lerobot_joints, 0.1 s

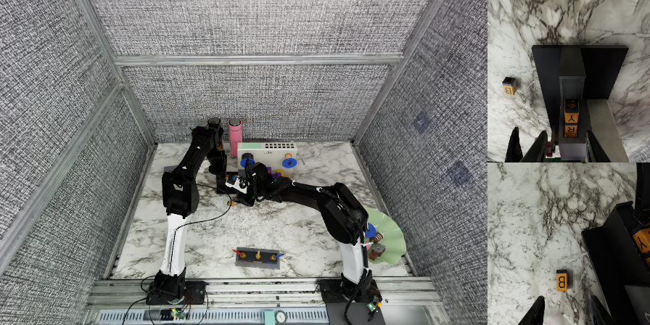R joints 42 118 81 -11 -22 -23, 351 95 80, 21 69 -70, 96 -29 1, 41. L joints -13 137 134 -84 15 -103, 453 152 114, 0 -26 -97, 100 -1 0, 36. Camera -118 64 887, 63 0 -78, -1 -100 -1
{"right_j1.pos": 41.9, "right_j2.pos": 118.3, "right_j3.pos": 80.6, "right_j4.pos": -11.0, "right_j5.pos": -22.0, "right_j6.pos": -23.1, "right_grip.pos": 44, "left_j1.pos": -13.4, "left_j2.pos": 137.5, "left_j3.pos": 134.2, "left_j4.pos": -83.5, "left_j5.pos": 15.1, "left_j6.pos": -103.4, "left_grip.pos": 39}

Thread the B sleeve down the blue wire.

{"right_j1.pos": 42.3, "right_j2.pos": 118.8, "right_j3.pos": 80.1, "right_j4.pos": -11.2, "right_j5.pos": -22.7, "right_j6.pos": -23.4, "right_grip.pos": 46, "left_j1.pos": -13.4, "left_j2.pos": 136.8, "left_j3.pos": 134.2, "left_j4.pos": -83.5, "left_j5.pos": 15.0, "left_j6.pos": -103.2, "left_grip.pos": 38}
